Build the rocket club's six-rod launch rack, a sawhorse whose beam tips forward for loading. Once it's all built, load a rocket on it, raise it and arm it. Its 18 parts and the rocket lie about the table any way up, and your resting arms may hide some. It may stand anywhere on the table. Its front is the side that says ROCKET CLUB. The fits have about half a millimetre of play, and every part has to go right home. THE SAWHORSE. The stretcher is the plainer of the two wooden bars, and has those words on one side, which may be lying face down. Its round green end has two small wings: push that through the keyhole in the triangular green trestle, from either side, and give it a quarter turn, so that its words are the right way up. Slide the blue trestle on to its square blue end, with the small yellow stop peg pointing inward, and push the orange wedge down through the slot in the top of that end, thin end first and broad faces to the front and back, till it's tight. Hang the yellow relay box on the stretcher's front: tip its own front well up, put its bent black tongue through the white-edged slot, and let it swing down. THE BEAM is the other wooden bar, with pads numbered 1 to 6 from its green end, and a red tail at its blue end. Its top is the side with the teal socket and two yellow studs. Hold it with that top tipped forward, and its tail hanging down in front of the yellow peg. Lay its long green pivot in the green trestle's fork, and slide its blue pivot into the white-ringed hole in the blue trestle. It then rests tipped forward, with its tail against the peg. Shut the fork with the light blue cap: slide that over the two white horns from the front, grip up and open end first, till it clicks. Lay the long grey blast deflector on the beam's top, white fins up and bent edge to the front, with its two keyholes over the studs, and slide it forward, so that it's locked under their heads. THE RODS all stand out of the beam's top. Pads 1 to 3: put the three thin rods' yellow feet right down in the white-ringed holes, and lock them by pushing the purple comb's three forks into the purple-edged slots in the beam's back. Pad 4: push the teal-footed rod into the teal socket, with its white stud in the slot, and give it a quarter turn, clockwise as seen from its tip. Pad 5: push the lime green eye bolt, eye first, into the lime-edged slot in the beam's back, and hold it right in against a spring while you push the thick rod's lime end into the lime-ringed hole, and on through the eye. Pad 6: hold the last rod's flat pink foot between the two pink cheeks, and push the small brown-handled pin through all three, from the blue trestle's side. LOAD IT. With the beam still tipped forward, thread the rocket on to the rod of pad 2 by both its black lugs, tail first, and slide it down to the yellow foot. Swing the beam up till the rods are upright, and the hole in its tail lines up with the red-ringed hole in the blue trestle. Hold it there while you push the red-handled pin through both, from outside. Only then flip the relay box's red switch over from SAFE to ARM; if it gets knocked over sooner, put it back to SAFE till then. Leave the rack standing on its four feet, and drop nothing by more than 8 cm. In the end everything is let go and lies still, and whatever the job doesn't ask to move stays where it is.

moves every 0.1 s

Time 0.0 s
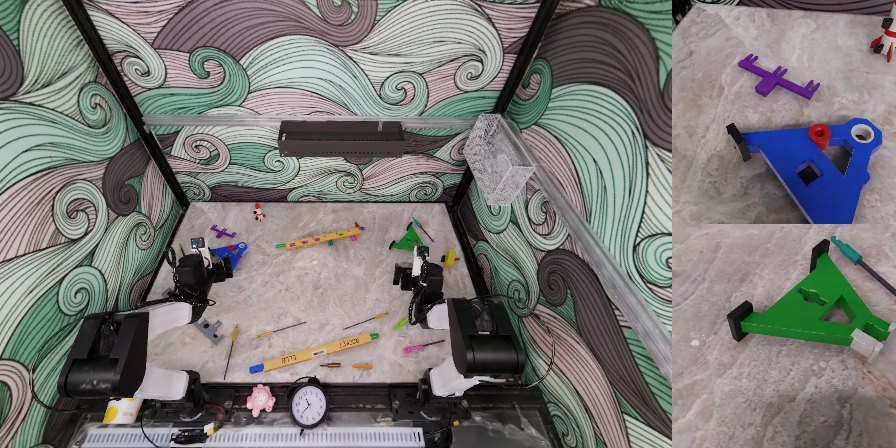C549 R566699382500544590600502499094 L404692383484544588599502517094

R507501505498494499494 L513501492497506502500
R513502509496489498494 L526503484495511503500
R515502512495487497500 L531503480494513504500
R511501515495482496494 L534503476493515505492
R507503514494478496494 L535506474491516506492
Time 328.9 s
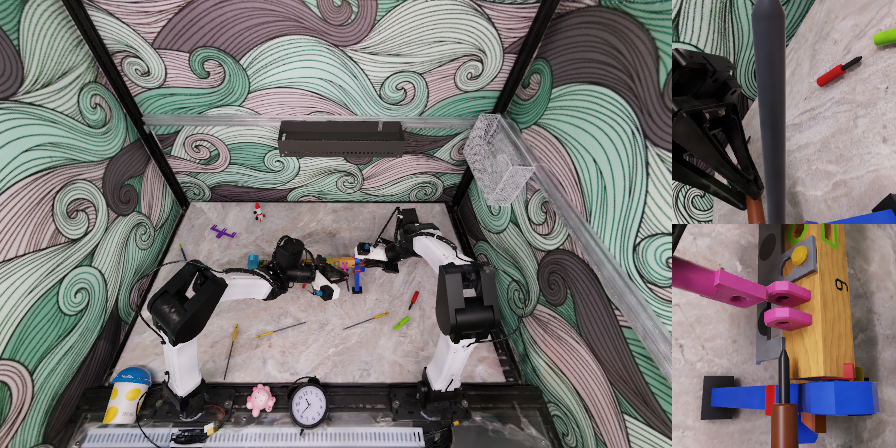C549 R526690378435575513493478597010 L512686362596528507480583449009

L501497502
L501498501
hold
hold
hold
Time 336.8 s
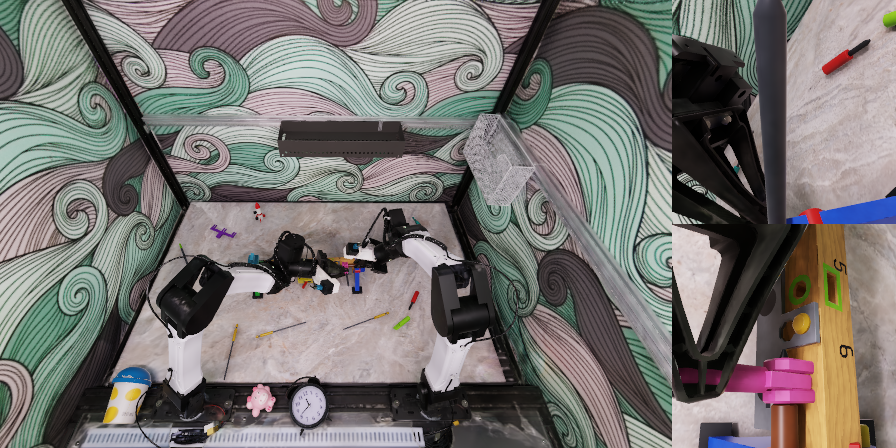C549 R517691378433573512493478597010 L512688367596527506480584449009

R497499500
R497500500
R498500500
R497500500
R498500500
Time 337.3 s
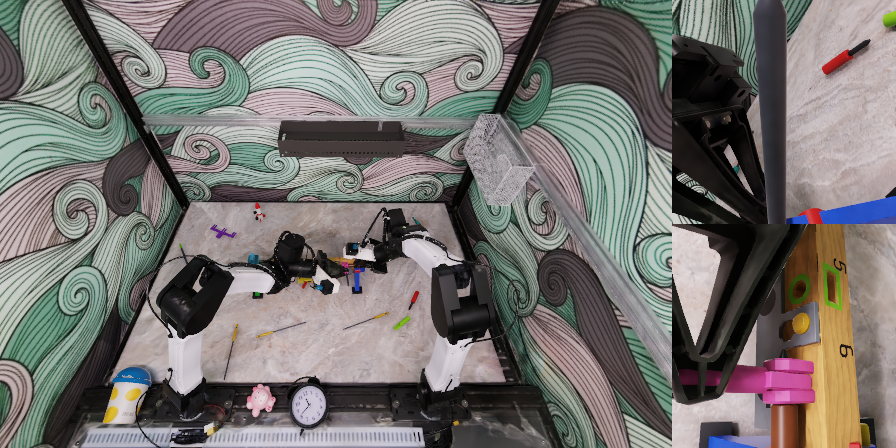C549 R517691378434574512494478597010 L512688367596527506480584449009

R498500500
R498500501
R498500501
R498500501
R498500501
R498500500
R498500500500500501514 L500500500500500500528
R498500501500500501508 L500500500500500500528
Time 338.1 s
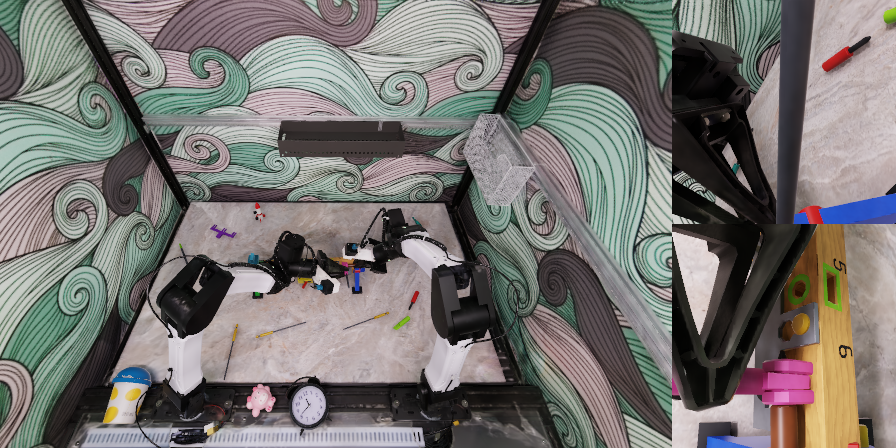C549 R517690378434574512493477597015 L512689367596528507479583449025

R499500500500500500506 L500499500500500500521
R504500502 L500495499
R504501501 L501493499
R504501501 L501493499
R504501501 L501493499
R514490499 L490490498
R523480498 L479487497
R532476500499503501500 L469485496
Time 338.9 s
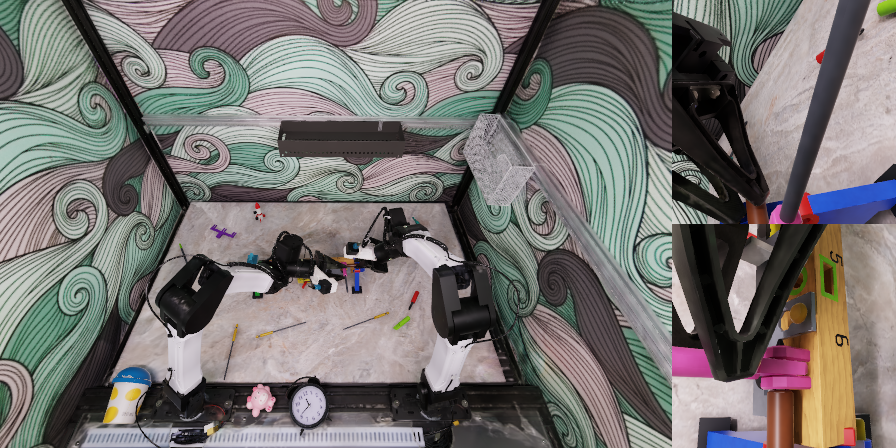C549 R519689379434574514494477597018 L508689368595529508479582447036

R535473501500505502500 L465482494
R534483505499508505500 L477485492502502499500
R531491510499510507500 L489491490502503499500
R525497512499510508500 L497497490501504500500
R525502516499511508500 L498500491500503500500
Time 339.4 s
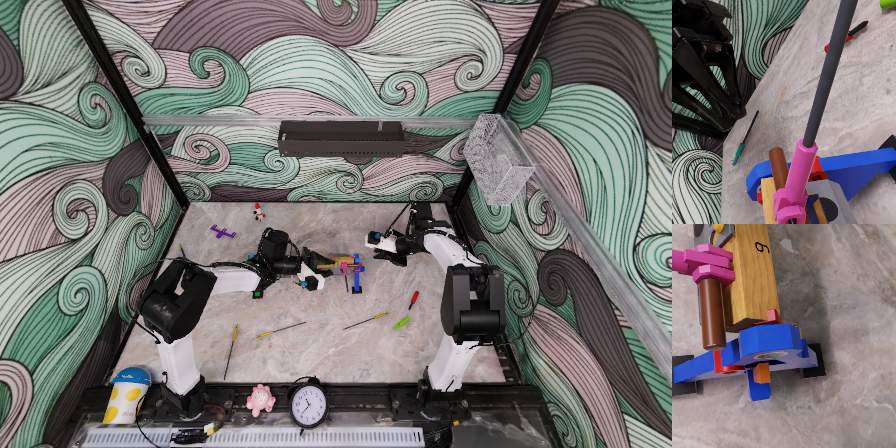C549 R535685385435571525509474596018 L501685369596528510481583448036

R526508519497513509500 L499499492
R523512517496512509500 L500498492
R525515518495514510506 L500497494
R526514519496514510506 L500496496
R524511518497513510500 L500497498
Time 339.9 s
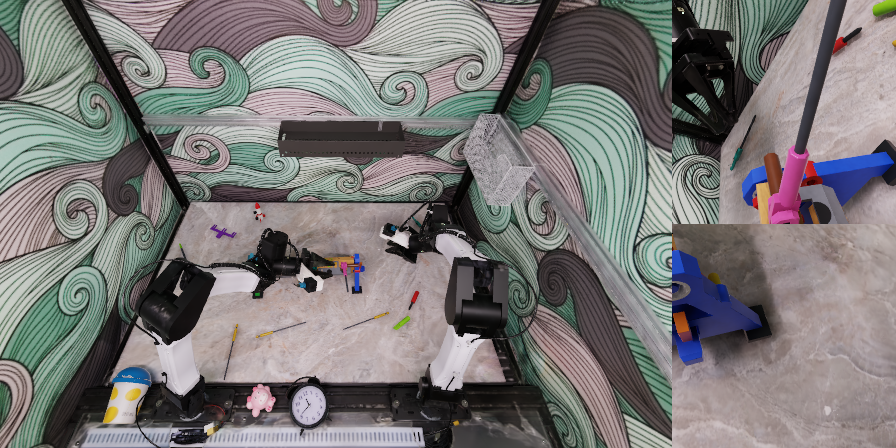C549 R546689394435566538529475593023 L500685367596528508480584449036

R526512520497514510500
R527513521497514510500
R524512519497513510500
R527513521497514510500
R528511523498515510500
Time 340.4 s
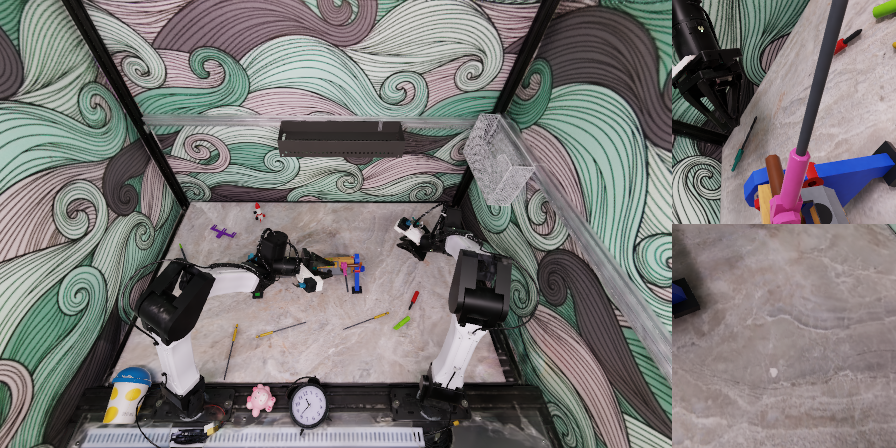C549 R558694403438561549548479585023 L500685367596527508480584449036

R525509522498513510500
R528509524499514510506
R530507527500515510506
R528504527501514509500
R530504528501515509500
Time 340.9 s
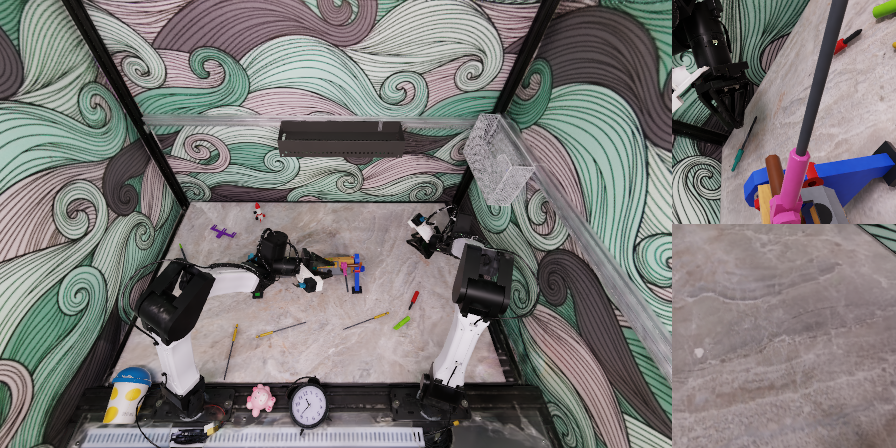C549 R570699411444556560565486574028 L500685367596527508480584449036

R531505530501515509500
R529505528501514508500
R532507528500515508505
R532507527500515507505
R533506527500515506500
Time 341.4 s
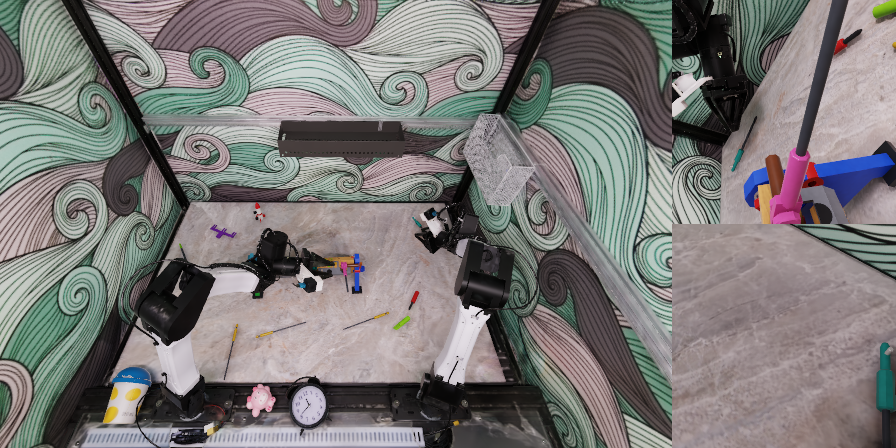C549 R581702421450551570578492562032 L500685367596527508480584449036

R524505519500511504500
R521505516500510504500
R519504515500509503500
R520505516500509503500
R518506514499508502500
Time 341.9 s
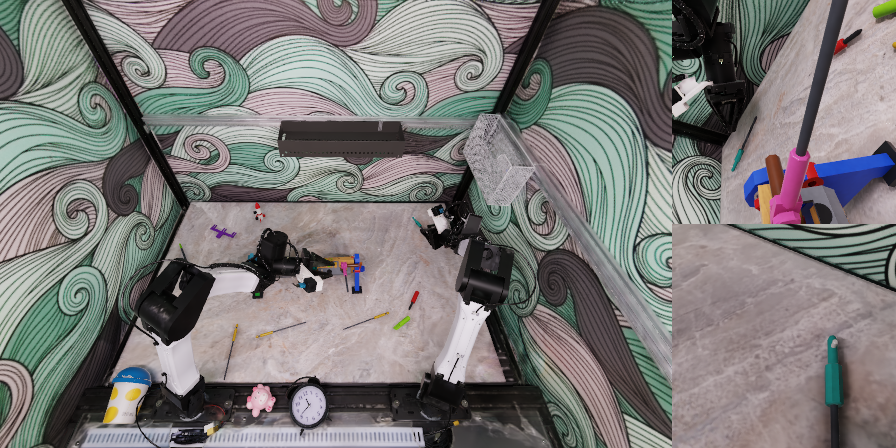C549 R587704426455548575584495553032 L500685367596527508480584449036

R517506511499507502500
R516505509499506502500
R514505509499506502500
R514505509499506501500
R513505509499506501500
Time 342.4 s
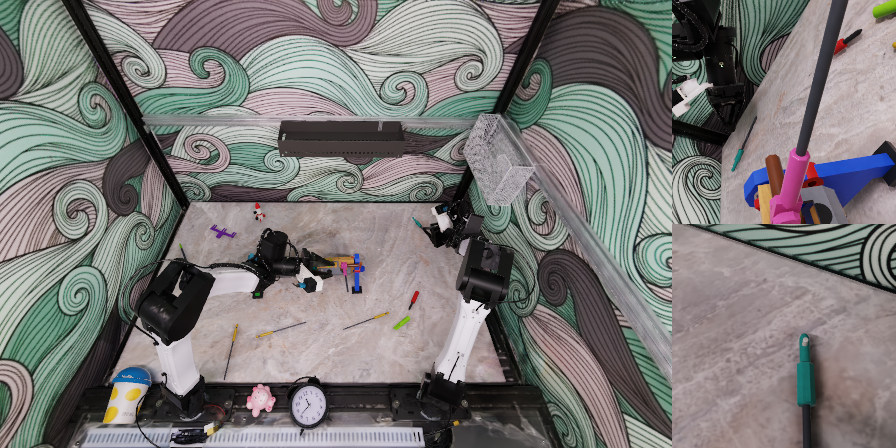C549 R590705429459547578588498548032 L500685367596527508480584449036

R512505507500505501500
R510504505500503500500
R508504504
R507504503
R506504503
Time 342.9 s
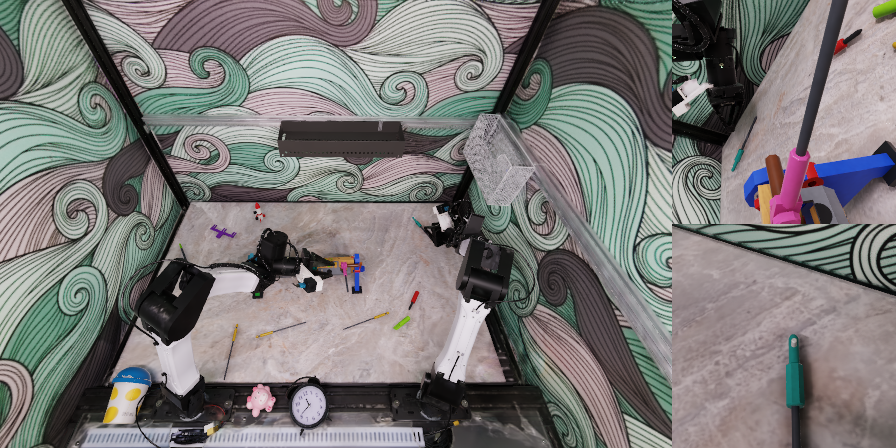C549 R592705430460547579589499546032 L500685367596527508480584449036

R506504503
R505504502
R504502501
R502501501
hold
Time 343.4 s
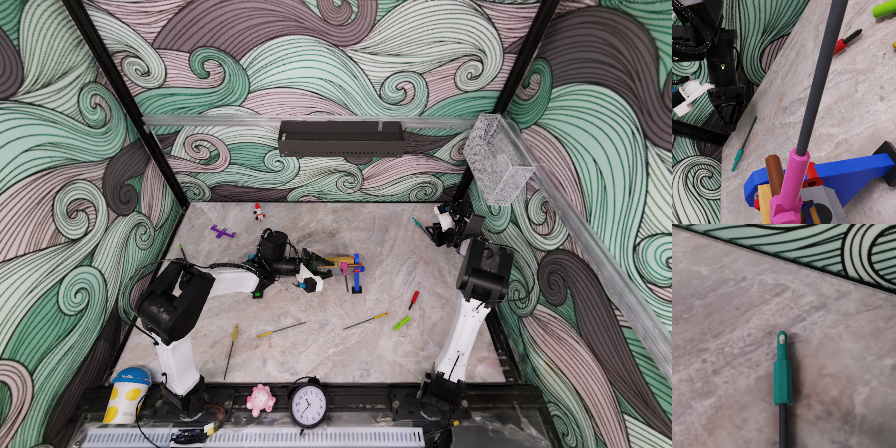C549 R593706431461547579589498545032 L500685367596527508480584449036

hold
hold
hold
R493509509
R488516516499499502500
R490516516
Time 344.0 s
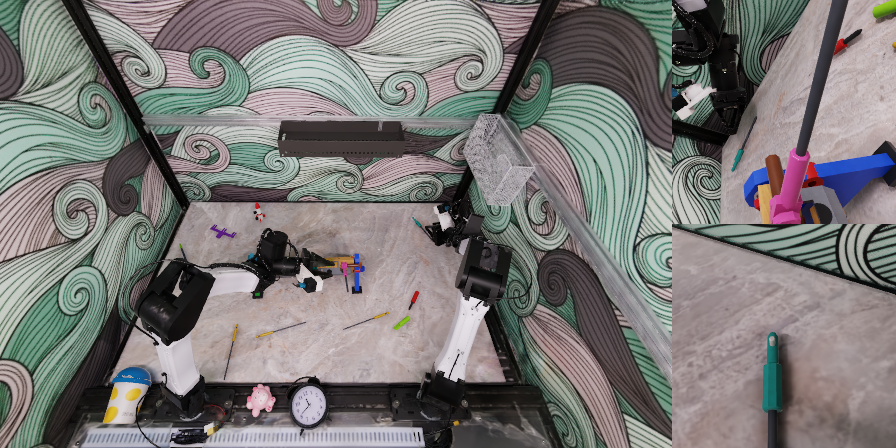C549 R593709433462548579590499544032 L500685367596527508480584449036

R486516516
R486510516
R489506517
R491503512
R492503510
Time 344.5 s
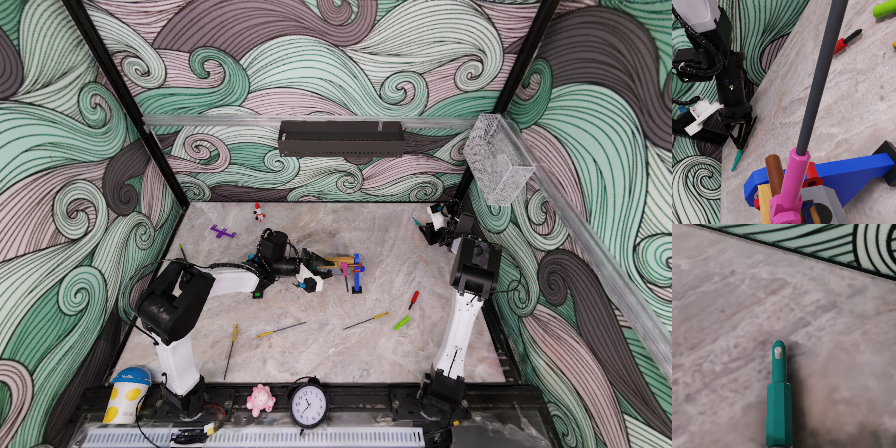C549 R590714438461548578589500545032 L500685367596528508480584449036

R493503509
R493503510
R492504509
R491504509
R491504509
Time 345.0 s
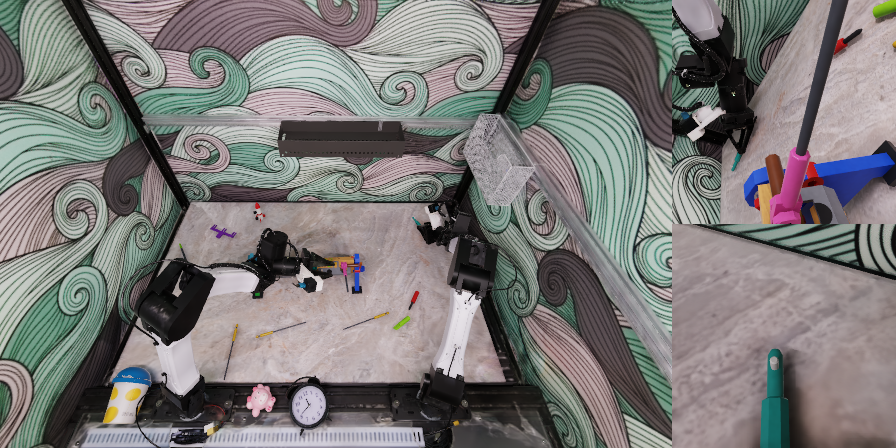C549 R589716441461548578590500544032 L500685367596528508480584449036

R492503508
R493502506
R494502503
R494502501
R494502501
R494502501
R494502501
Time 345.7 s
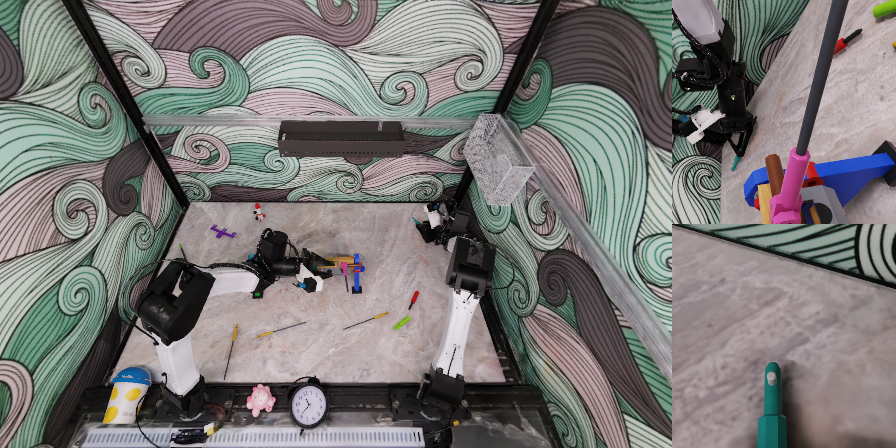C549 R589716443461547579590500544032 L500685367596528508480584449036

R495502501
R496502500
R498502500
hold
hold
hold
hold
R500502499
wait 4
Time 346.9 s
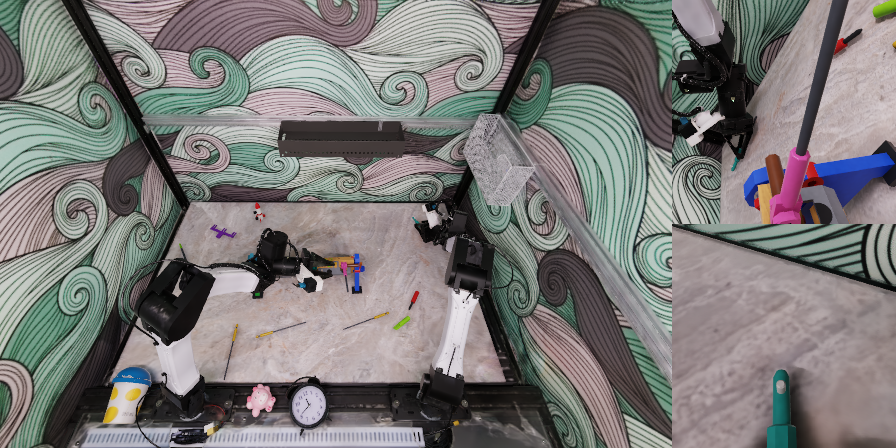C549 R587716443461547579589499545032 L500685367596528508480584449036

R500502499500500500467
R500502499500500500467
R501501499500500500487
R501501499500501500490
R501502499500501500489
R501502499500500500489
R500501499
R500501498
R500502498
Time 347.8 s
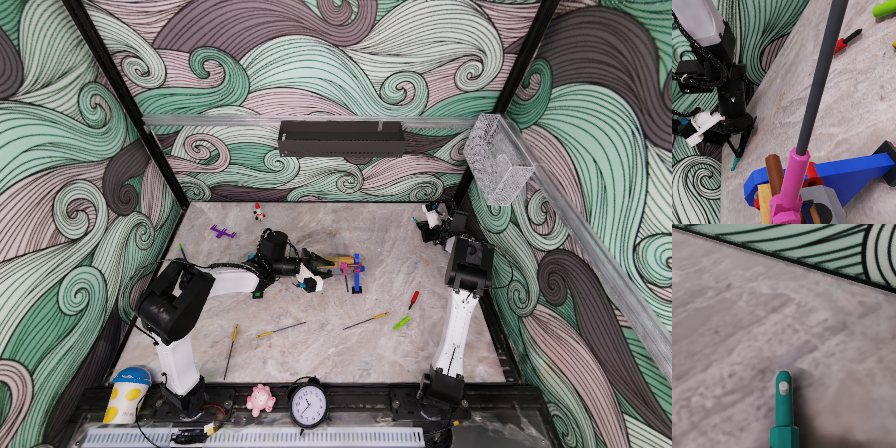C549 R587716443461546579589499545011 L500685367596528508480584449036

R500502498
R500502498
R500502498
R500502498
R500502498
R500502498
R500502498
R500502498
R500502498
R499502498
R499491498 L487493503500497500500
R499481498 L474486506500494500500
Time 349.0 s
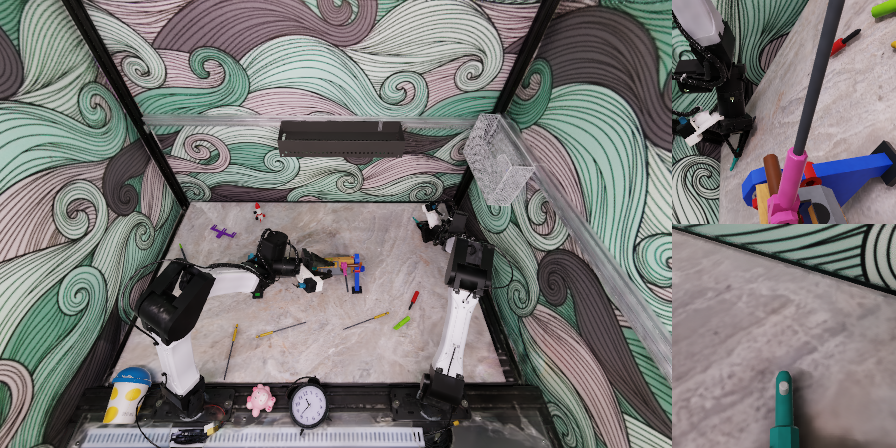C549 R587716443461546580589499545011 L500685367596528508480583449036

R499472498 L465479506501492500500
R490466490496501501490 L458471509502490500500
R482460483494501502490 L458470509502490500500
R476456480494502503490 L460475506500491500500
R470452482495502502490 L460483505499491501500
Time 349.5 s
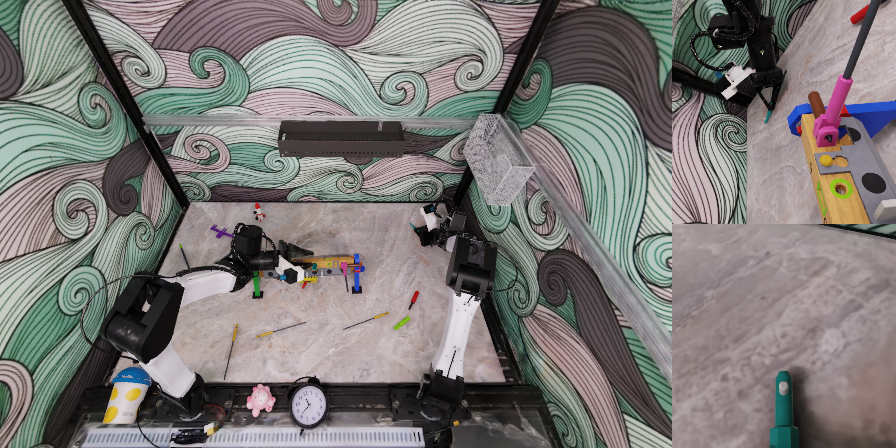C549 R582716434459556572589510544011 L484676371594527523489584448036

R468448484496502501490 L459488504499491501500
R469446484497503501490 L459489503499491501500
R480451493501503500490 L472492500499495501500
R481453492501504500490 L472494500500495500500
R480456489500504500490 L469497501500494500500
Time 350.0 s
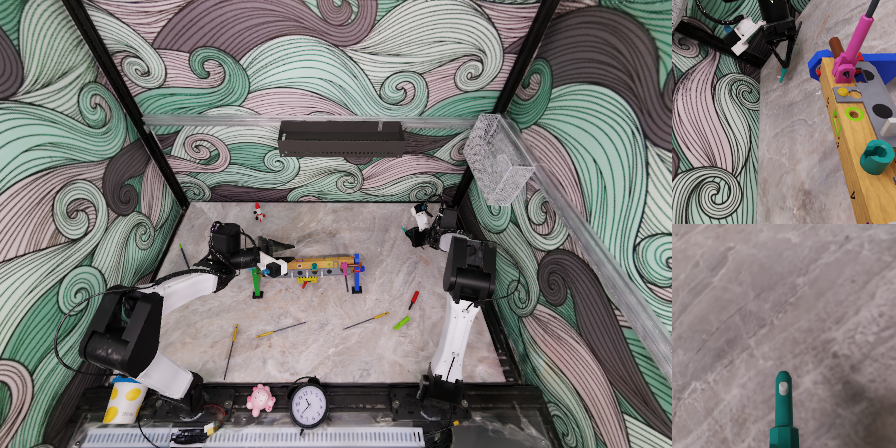C549 R572710426458562566590517541011 L472673374590528533494584446036

R473455482497504500490 L460497503500492500500
R478454492501503499490 L470494502501495500500
R478452493502503499490 L471494501502496500500
R478456489501504498490 L469497500501495500500
R474458481498505499490 L462498501501493500500
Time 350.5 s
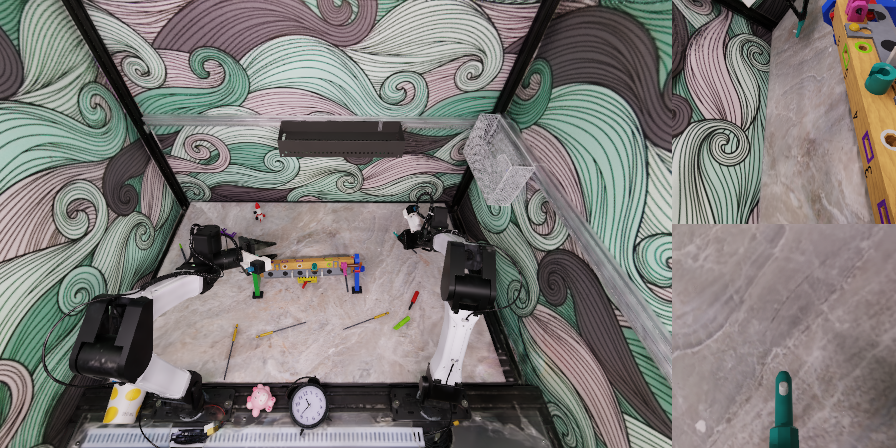C549 R561705415459571558591523535011 L456673378585528545502583445036

R479459490501503499490 L471497500501495500500
R479457491502504498490 L487495497
R479459488501505498490 L498496494
R473458481499505497490 L501496493501503500500
R478459489502504498490 L502496493501503500500
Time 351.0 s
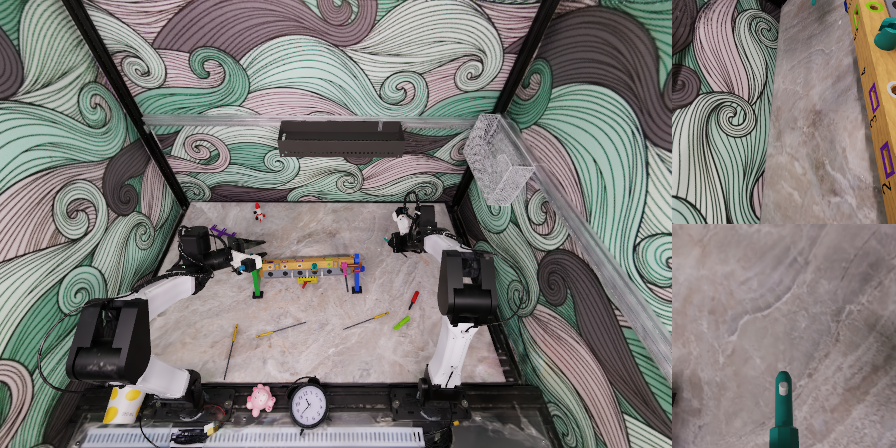C549 R550699406462577551592525531011 L450673379582528549504583445036

R479459489503504498490 L502496494501503500500
R480462486502506498490 L501496495
R474462480500506497490 L500497497
R478462488503504498490 L500498498
R479461488504505498490
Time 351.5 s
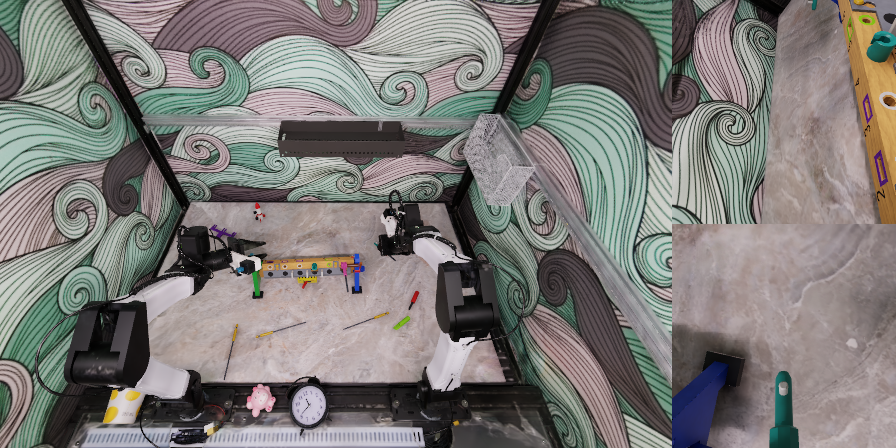C549 R540694397465581546593525527011 L451673377584528547503584445036

R480463485503506497490
R476462480502507496490
R479463487504505497490
R480463487504505498490
R481464486504507497490
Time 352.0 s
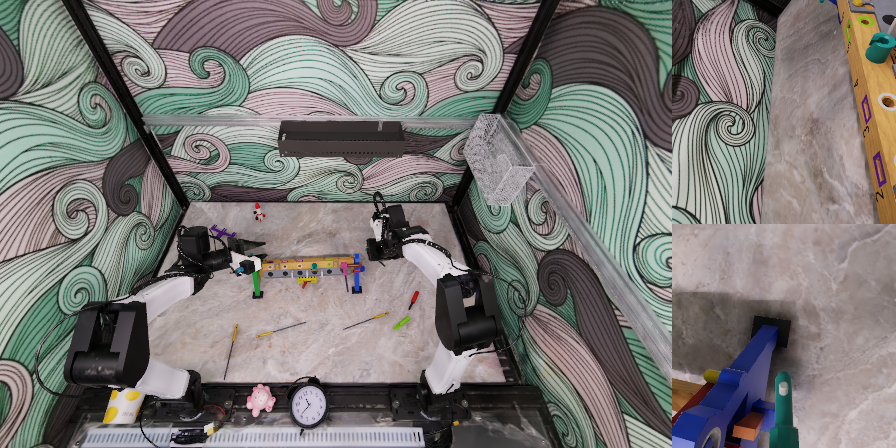C549 R532690387471586542595522522011 L451673377584528547503584445036

R475461482504507496490
R478461489506505498490
R479458490507506499490
R479456490508507499490
R470452485508506498490
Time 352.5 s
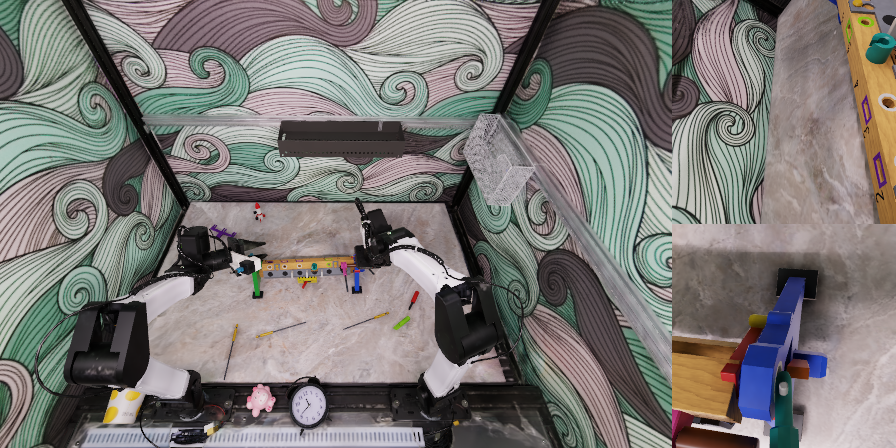C549 R524688378481591538598514516011 L451673377584528547503584445036

R474454491509504500490
R467453488509502503490
R460451484510502505490
R452448478510501506490
R455450485510499509490
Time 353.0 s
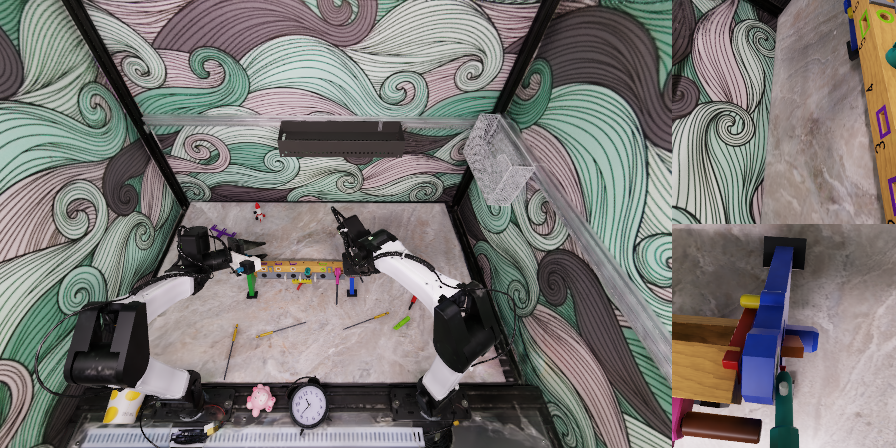C549 R519685370495593537599502510011 L451673377584528547503584445036

R455450487511500510490
R456450488511501509490
R451450483512502508490
R457463485511504504490
R463480490510507500490
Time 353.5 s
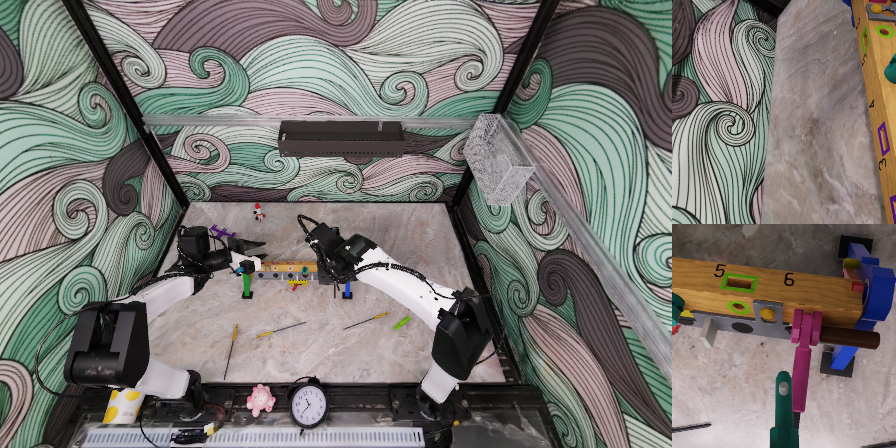C549 R500675358490591540599505515011 L451673377584528547503584445036

R474488498509508499490
R478497507509508499490
R482496513510507501490
R480495517511506502490
R477492517512504504490
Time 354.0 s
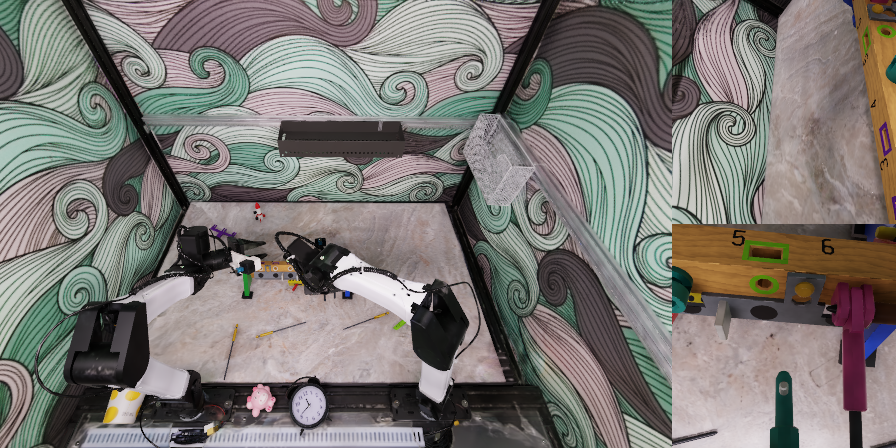C549 R494684356500592540599496510011 L451672377584528547503584445036

R477489517512503505490
R479484517512503506490
R483482519511503507490
R485481520511502507490
R486480521510502507490
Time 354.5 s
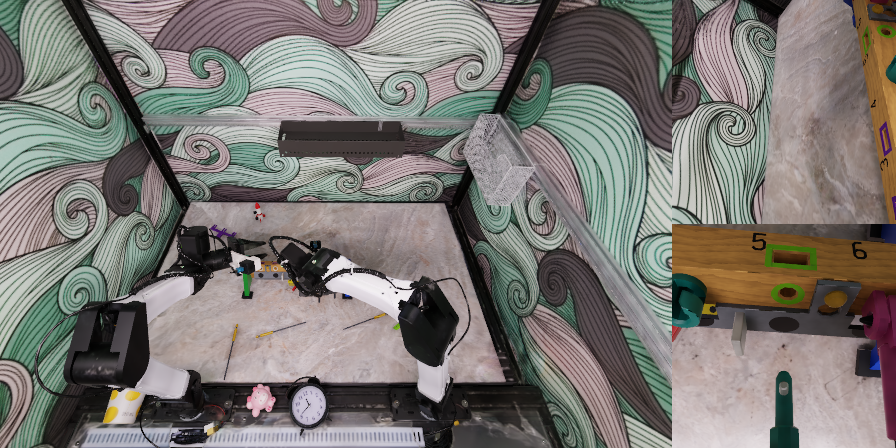C549 R491687358500591542600496509011 L451672377584528547503584445036

R488481522510502506490
R488482522510502505490
R489481522510501505490
R490478520510501506490
R490476518510501506490
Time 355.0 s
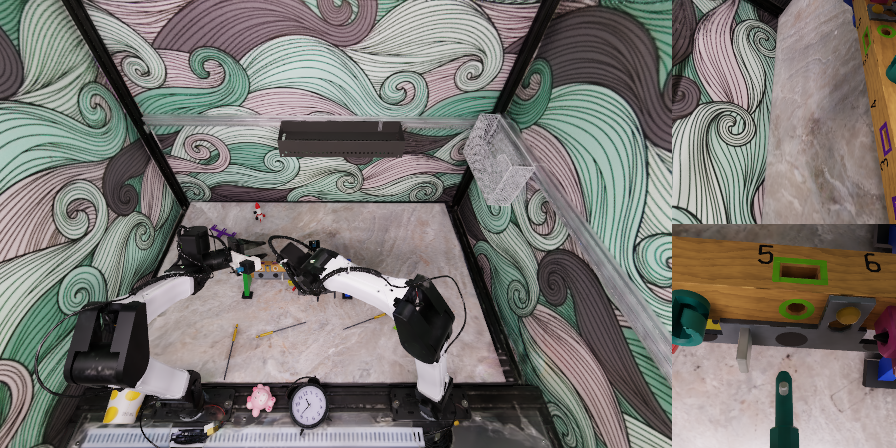C549 R490689359500590543600496508011 L451672377584528547503584445036

R490476516509501506490
R490476515509501505490
R490476515509501505490
R492479513508501505490
R495487509506500503490
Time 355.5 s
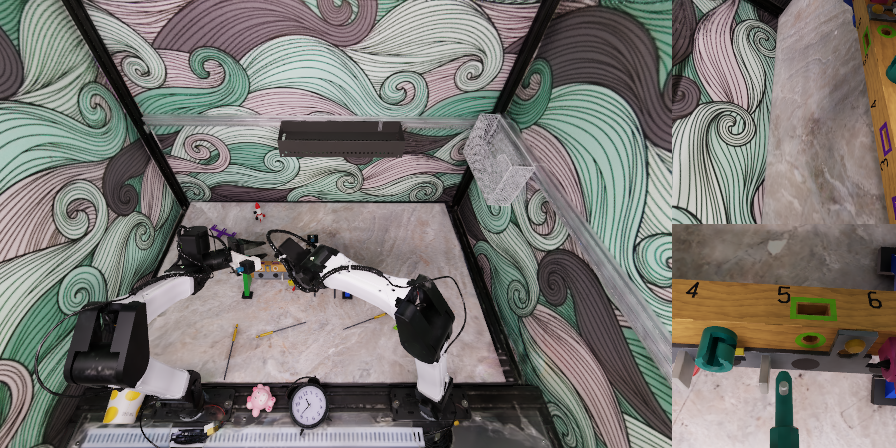C549 R488685362498588548600499507011 L451672377584528547503584445036

R499492504503500501490
R500493502
R500494500
R500496500
R501497499
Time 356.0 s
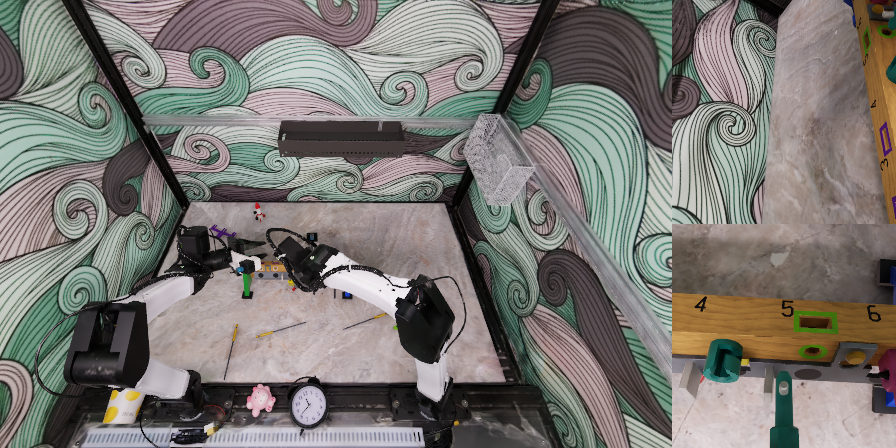C549 R487684364497587550600499507011 L451672377584528547503584445036

R501497499
R501497499
R501497499
R501498499
hold
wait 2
